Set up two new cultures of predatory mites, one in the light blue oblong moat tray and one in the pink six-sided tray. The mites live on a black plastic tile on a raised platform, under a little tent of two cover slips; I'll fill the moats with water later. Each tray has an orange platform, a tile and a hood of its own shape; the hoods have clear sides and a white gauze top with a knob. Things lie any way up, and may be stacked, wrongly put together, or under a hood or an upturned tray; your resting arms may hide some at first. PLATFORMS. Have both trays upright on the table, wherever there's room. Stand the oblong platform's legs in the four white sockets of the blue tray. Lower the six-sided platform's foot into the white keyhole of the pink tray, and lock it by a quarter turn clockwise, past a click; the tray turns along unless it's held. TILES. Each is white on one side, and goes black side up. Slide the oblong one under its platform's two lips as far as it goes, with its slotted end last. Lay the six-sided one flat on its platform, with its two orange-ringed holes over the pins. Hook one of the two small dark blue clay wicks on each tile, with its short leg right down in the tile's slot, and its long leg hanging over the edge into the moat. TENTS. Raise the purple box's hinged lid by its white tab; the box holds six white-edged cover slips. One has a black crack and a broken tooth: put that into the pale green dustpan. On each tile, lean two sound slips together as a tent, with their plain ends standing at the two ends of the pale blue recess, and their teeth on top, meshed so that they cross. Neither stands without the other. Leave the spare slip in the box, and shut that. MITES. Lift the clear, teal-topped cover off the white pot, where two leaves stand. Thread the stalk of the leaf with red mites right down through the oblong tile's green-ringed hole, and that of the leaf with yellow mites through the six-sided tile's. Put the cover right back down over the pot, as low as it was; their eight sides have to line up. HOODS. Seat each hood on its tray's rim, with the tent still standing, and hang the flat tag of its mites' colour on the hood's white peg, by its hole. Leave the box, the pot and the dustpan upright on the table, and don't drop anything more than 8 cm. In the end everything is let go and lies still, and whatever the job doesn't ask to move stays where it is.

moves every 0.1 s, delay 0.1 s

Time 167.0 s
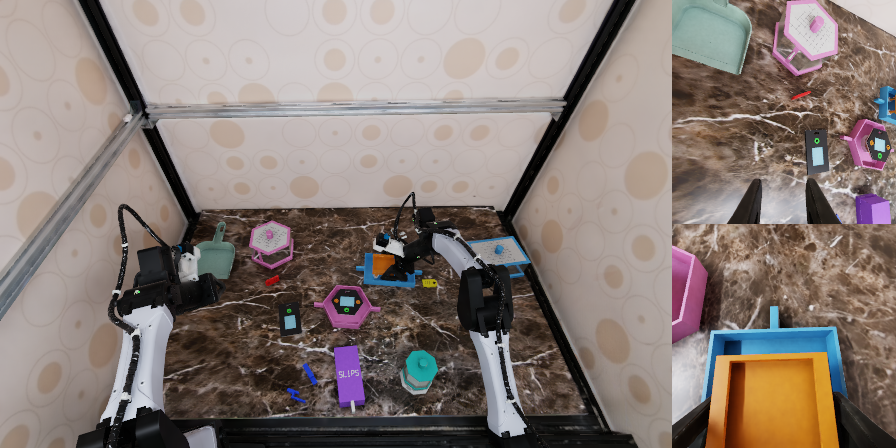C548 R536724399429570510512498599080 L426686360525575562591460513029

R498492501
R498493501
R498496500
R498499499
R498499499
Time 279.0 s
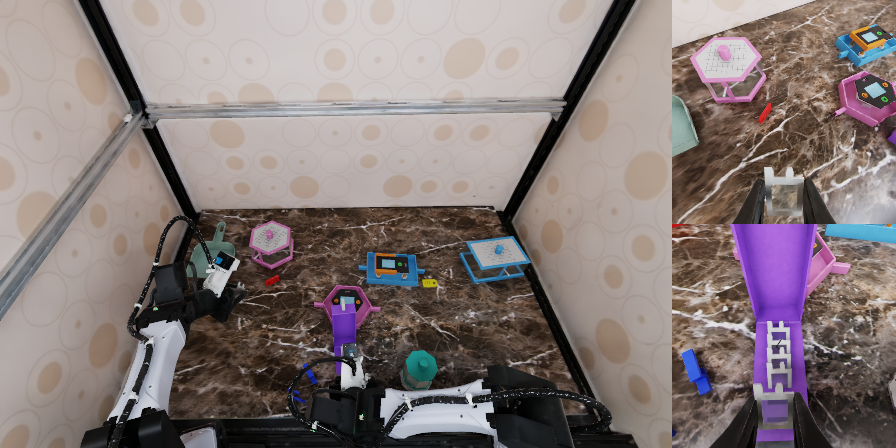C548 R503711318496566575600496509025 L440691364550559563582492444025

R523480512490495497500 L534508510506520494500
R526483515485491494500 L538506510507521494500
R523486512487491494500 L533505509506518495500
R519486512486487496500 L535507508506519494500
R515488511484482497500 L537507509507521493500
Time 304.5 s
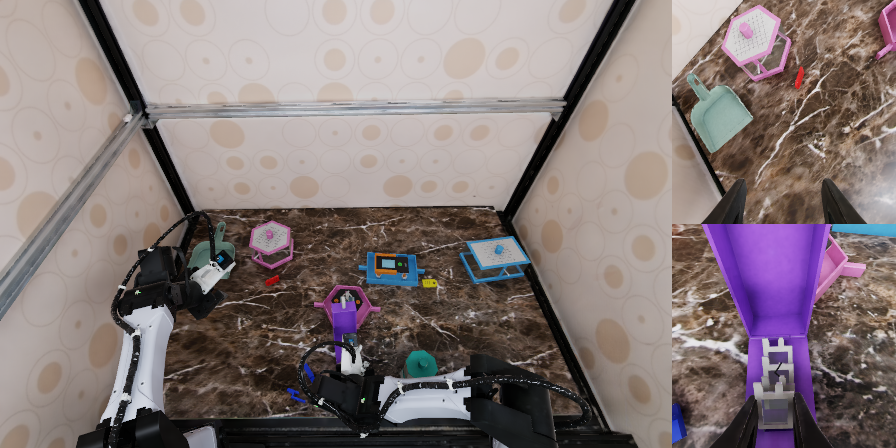C548 R503720328495564576600498509025 L426685362525576560573526437052

hold
R501492499 L513505495500497498495
R502484497 L526510491501493496495
R501480497 L529509490501492496494
R499472494 L528502491504488497495
R498467493501501504500 L525499495506484497500
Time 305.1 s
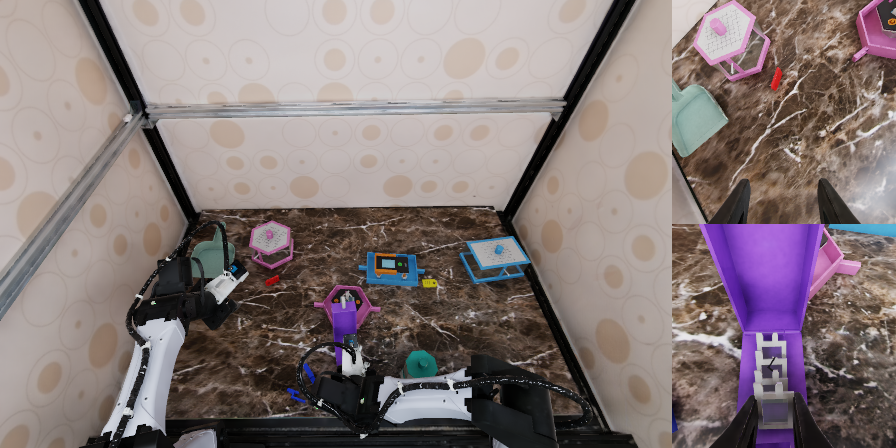C548 R504719326497566575599494509025 L436690357527577558575520437044

R499464491502501504500 L529504493505482496500
R503470495502501503500 L529505493505480495500
R507476500502502503500 L527503495506478495500
R510480504502502502500 L525502496506476495500
R516480508502501503500 L524501497507475494500
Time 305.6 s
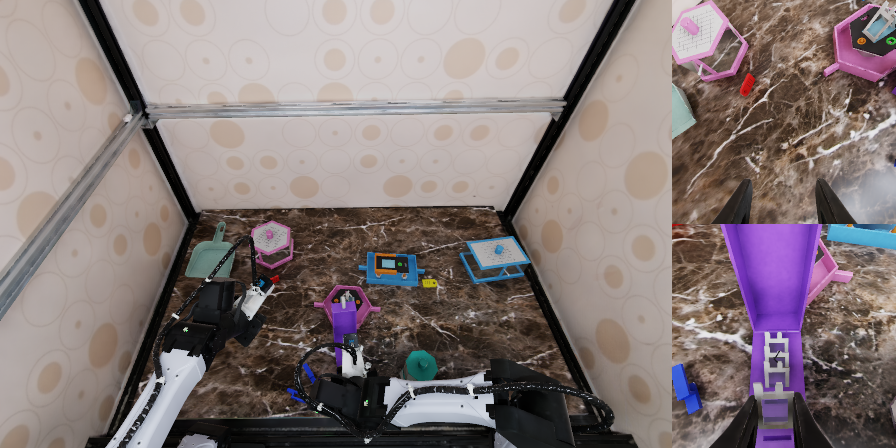C548 R504712323495566575599495511025 L451696350525576560581517445043

R522481511502501502500 L524501497507474494500
R526481513502500502500 L524501497508474493500
R529479516502498502500 L524501498508474493500
R532478517502497502500 L523503499508474493500
R534475518502496502500 L523505499507474493500
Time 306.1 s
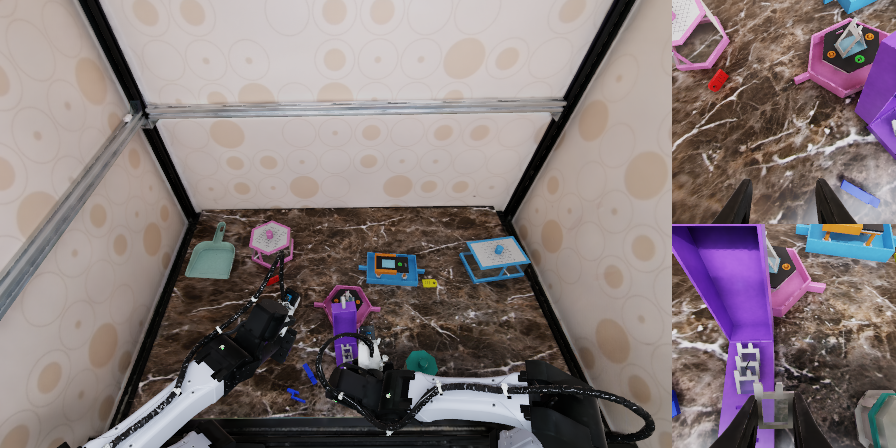C548 R516707327496565576599495510025 L469701342518575564590513459043

R521479513502496503500 L512500503508478494500
R520480513502495502500 L512499503508478494500
R523482513502494502500 L516498502509478493500
R531479516502494502500 L526502497508479494500
R523480513503495502500 L521495501509483494500
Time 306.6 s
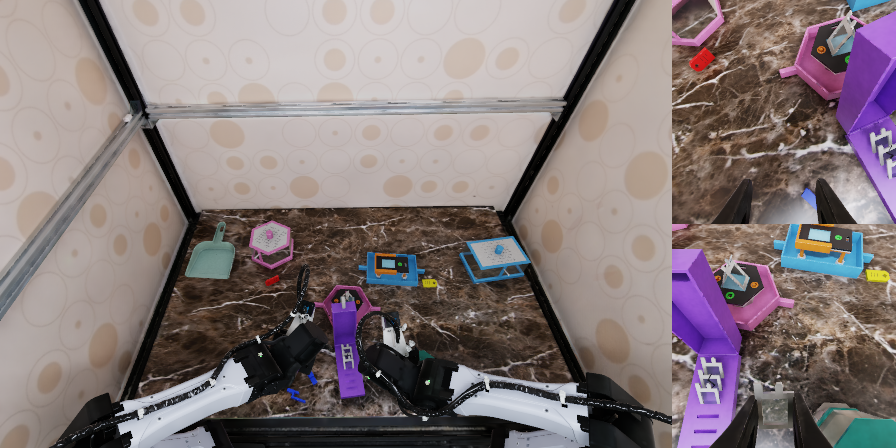C548 R527702331494565576599496512025 L477707337510574566596511473043

R520479513503494502500 L520492504510482492500
R522482513502493501500 L521494502510481492500
R530480516502494501500 L529500499510481493500
R522481513503495502500 L521498500509484495500
R520482511502493501500 L518500500509484495500
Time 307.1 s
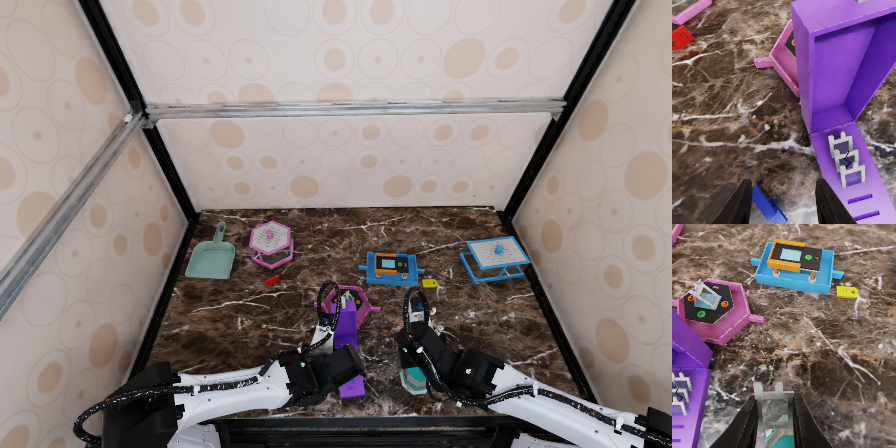C548 R540696337492564577599497513025 L490713333506573568599505486043

R524485511501492500500 L518501500509483495500
R532482514501492500500 L524506497509483496500
R522483509502492500500 L517503498508487497500
R519484508502490500500 L513503499508487497500
R520484509502489500500 L512504500509487497500
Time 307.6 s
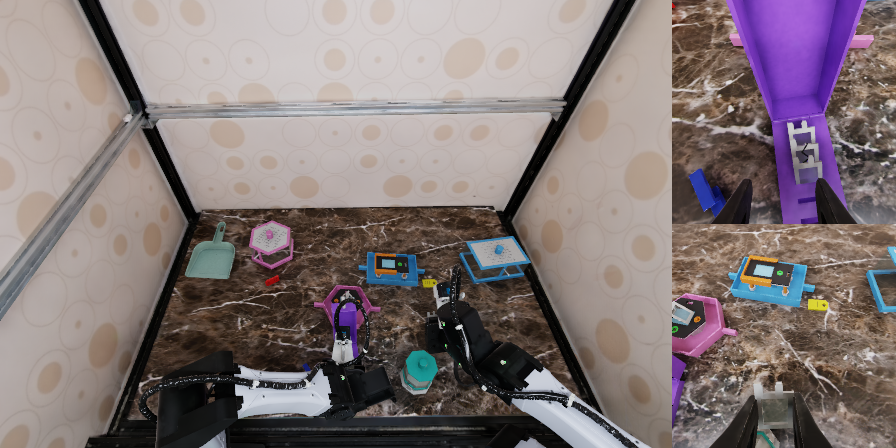C548 R553691342491564576599497515025 L500719329500572570600500500043

R529479515503491501500 L518509499509487498500
R519477511505491502500 L512507499508490500500
R514474512506489502500 L503498503508493501500
R516472514506488502500 L495489506508495501500
R527469518507489502500 L494487507508496502500
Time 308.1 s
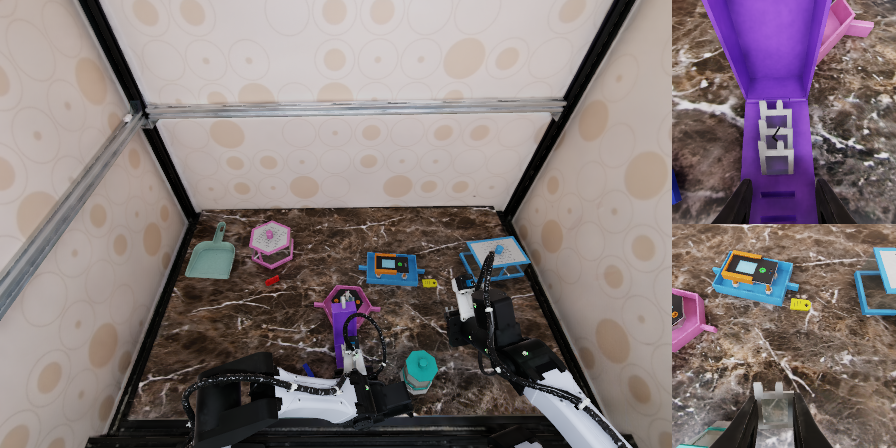C548 R567689346488567574598497518025 L507725326497571570599495510043

R517473515507490501500 L494487507508497503500
R514477513506488501500 L494487507507498503500
R515480514506487501500 L495487507507498504500
R525478517506489501500 L496489506506499503500
R519478515507490501500 L497491504505499502500
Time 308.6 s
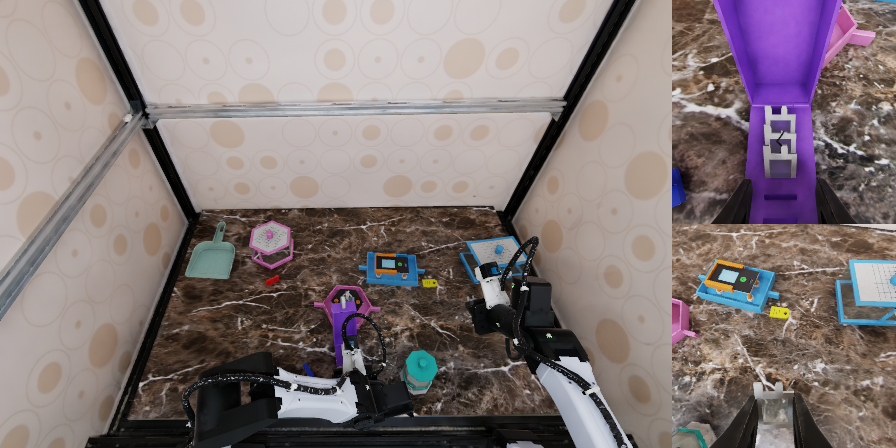C548 R579686350486567573598498520025 L507724327495569572599495512043

R511480512507489501500 L497496502504499502500
R507482511507489501500 L498498501
R508484510507491501500
R508485510507492500500
R505484509507493500500
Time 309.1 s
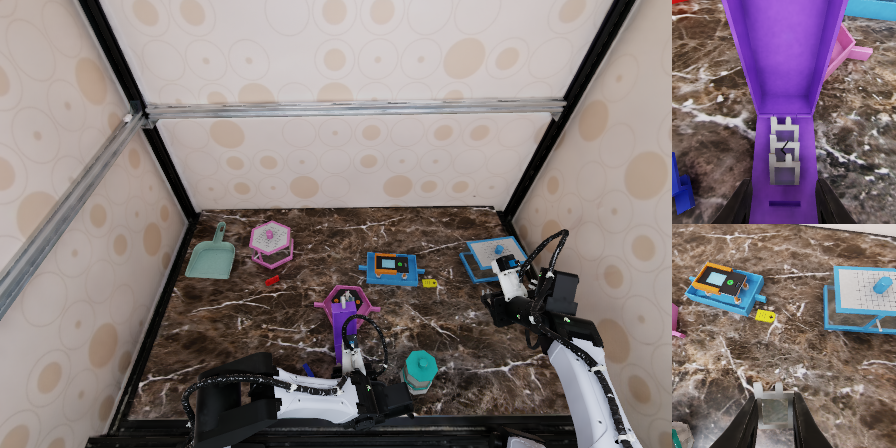C548 R588685354482566573597499525025 L506722328493565575599496512043

R504483509507493500500
R504483508507494500500
R504484508507495500500
R504485507506495501500
R503484507506496501500
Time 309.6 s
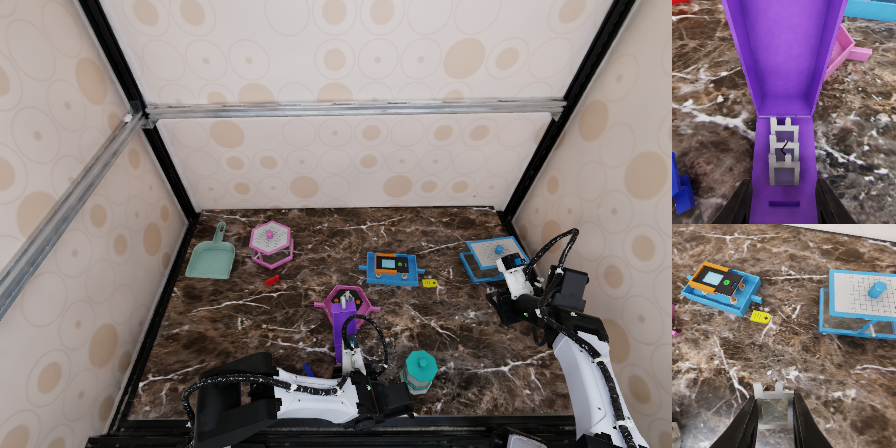C548 R591686355479566573596499528025 L506722328493565575599496512043

R501484506506496501500
R498484505506496500500
R497484504506496500500
R498485505506497501500
R498484505506497501500
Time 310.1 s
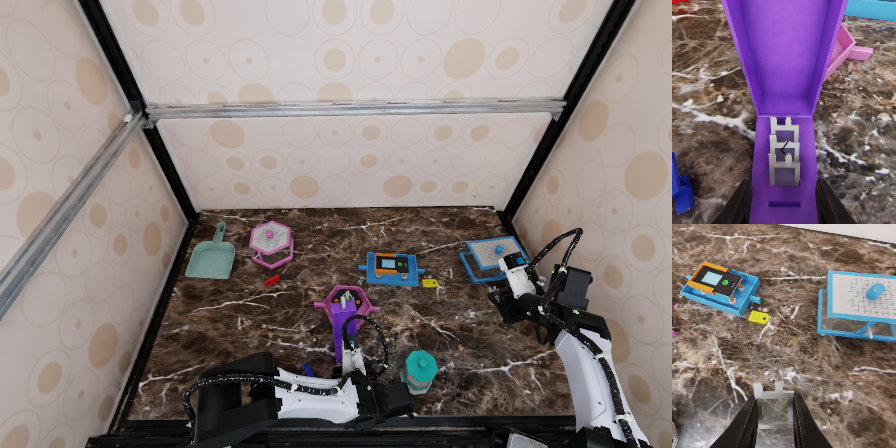C548 R592685355479565573596499529025 L506722328493565575599496512043

R498487504505498501500
R499490503504498500500
R499494502503499500500
R500496501
R501496501
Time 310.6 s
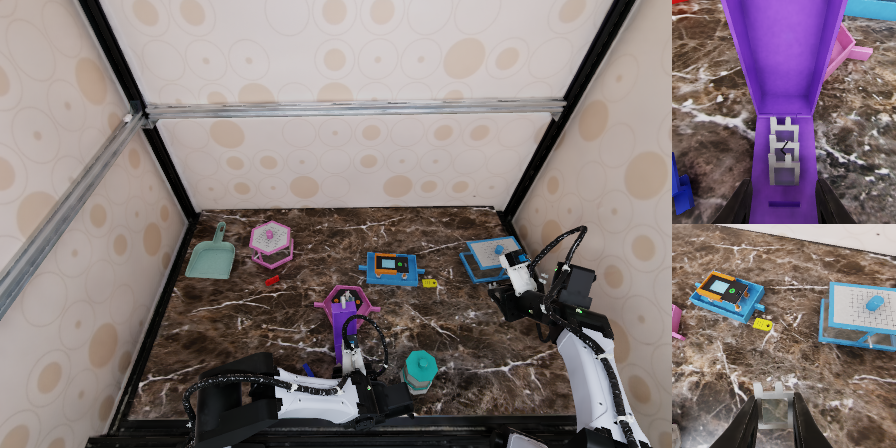C548 R592683356476562574595499532025 L506722328493565575599496512043

R501497501
R501498501
hold
hold
hold
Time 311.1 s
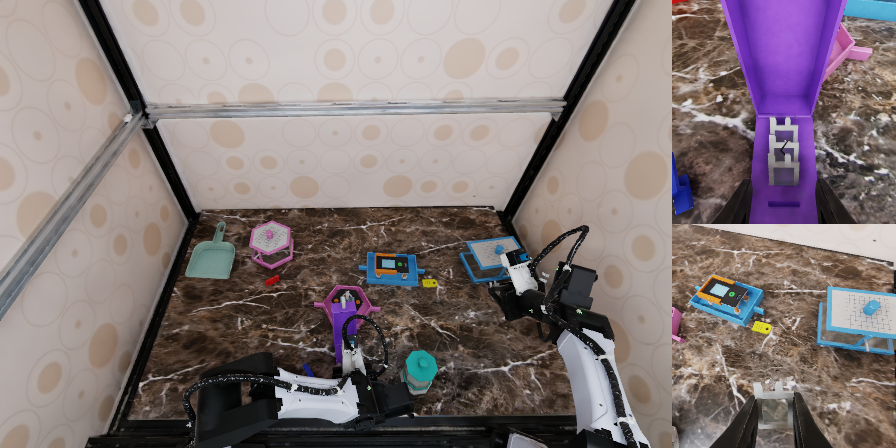C548 R592682357476561575595498532025 L506722328493565575599496512043

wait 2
L500504502
L499507504
L498509506
L497508504
L495509505
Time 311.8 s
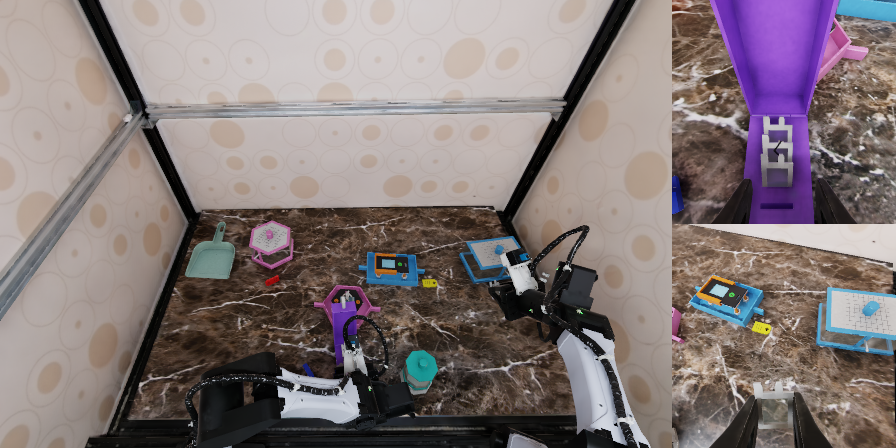C548 R592682357476561576595498532025 L507723329495565576599494512043

L493511505
L491514505498500503500
L491514505498500503500
L492511504
L493508502
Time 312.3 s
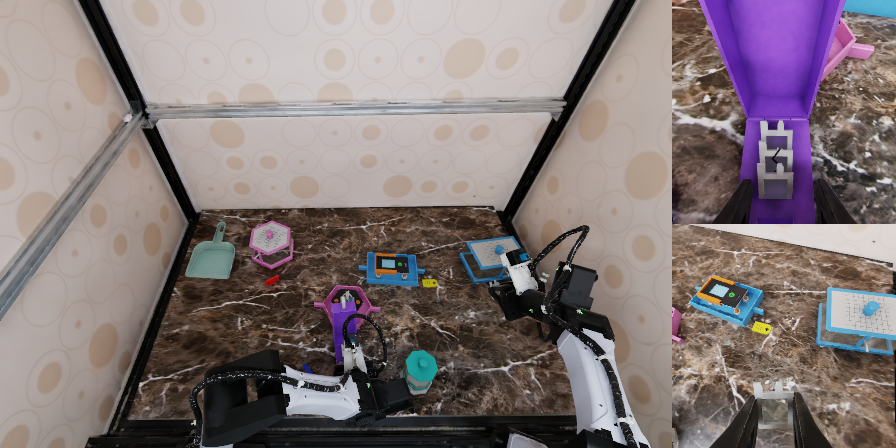C548 R592682357476561576595498532025 L507725330494566575599494513043

L493506501
L492505500
L492505500
L492506500
L493504500
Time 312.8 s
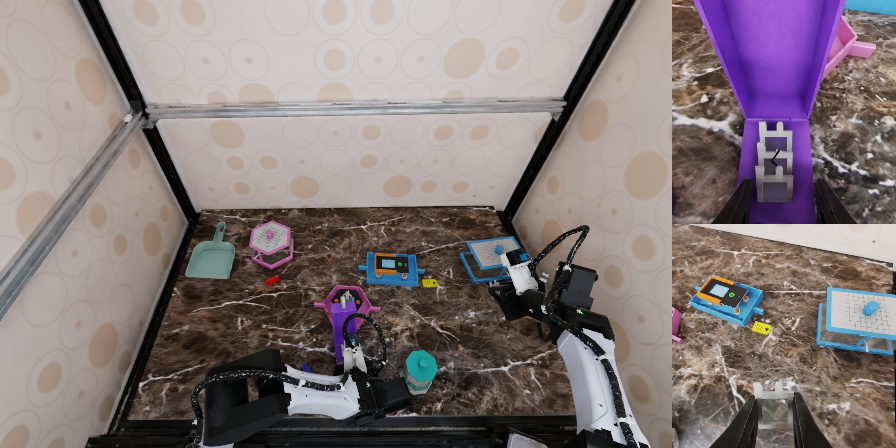C548 R592682357476561576595498532025 L507726331494566575599495512043

L495503500
L498501500
hold
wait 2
L500499500500500499495
L500499500500500499495
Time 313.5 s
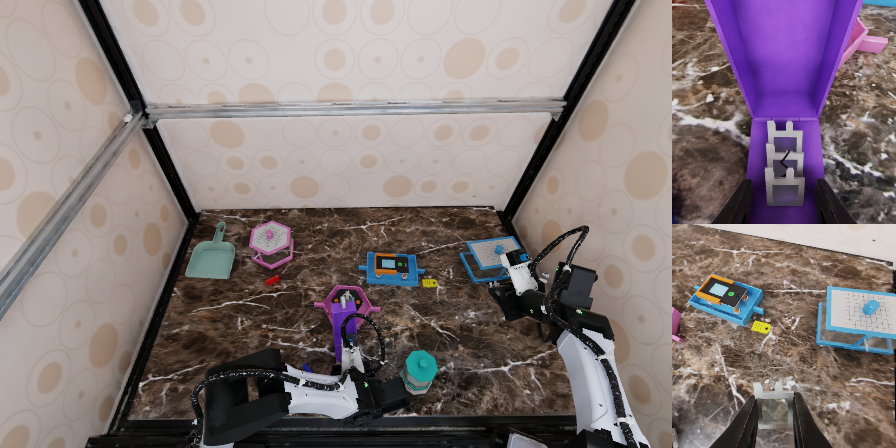C548 R592682356476561575595498532025 L505727331493566575599497512042

L500499500500500500494
L501499500500500500494
L501498500500500500494
L501498500501500499494
L501498501501500499494
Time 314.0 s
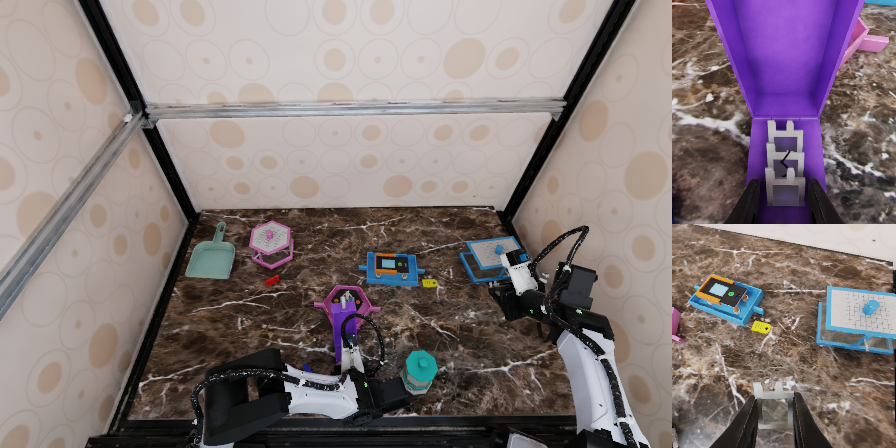C548 R592682356476561575595498532025 L505727331493566574599497512031

L501499501501500499494
L501499500500500500494
L500499500500500500494
L500499500500500500494
L501499500500500500495
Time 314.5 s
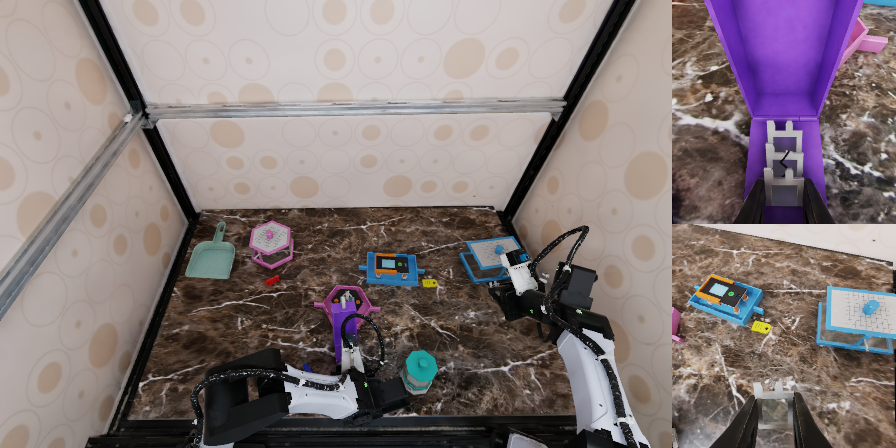C548 R592682356476561575595498532025 L505727331493566574599496512025

L501499500500500500495
L501499500500500500507
hold
hold
hold
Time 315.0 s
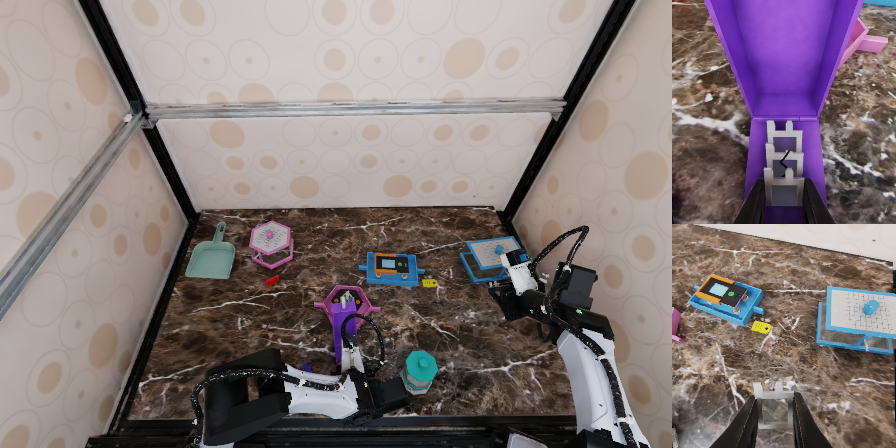C548 R592682356476561575595498532025 L505727331493567574599497512024

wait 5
L501498499
L502497498
L501495501
L499493505
L499491507
L500489508
L500490507
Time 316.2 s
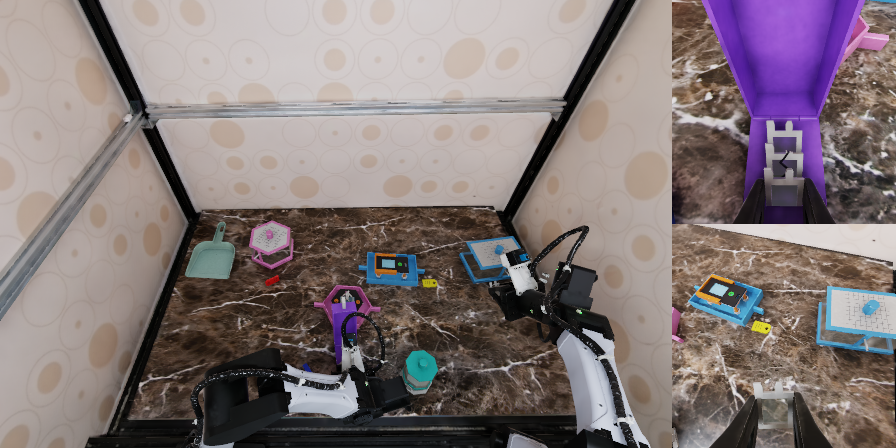C548 R592682356476561575595498532025 L505727331493568573599497512024

L501490505
L501491503503500499500
L501491503503500498500
L500490505503500498500
L499488507503500499500
L499487508503500499500
L499486510503500498500
L499484511503500498500
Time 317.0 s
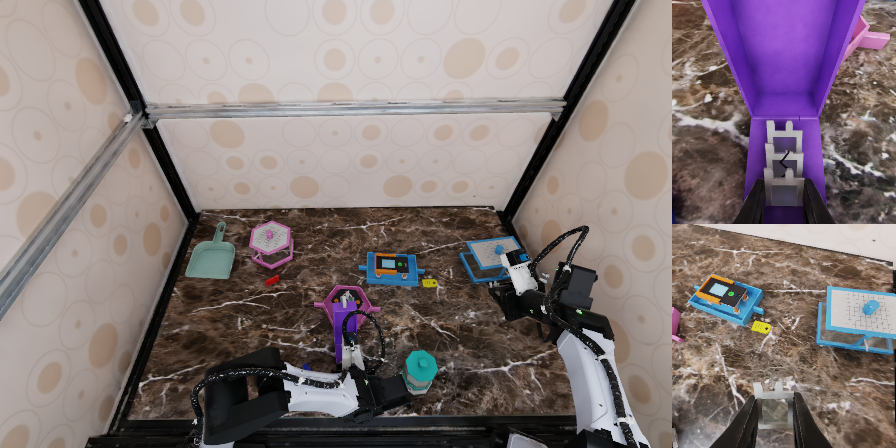C548 R592682356476561575595498532025 L505727331493568573599498511025

L499483512503499498500
L499484511504499498500
L500484509504499498500
L501484508505499498500
L501484508505499497500
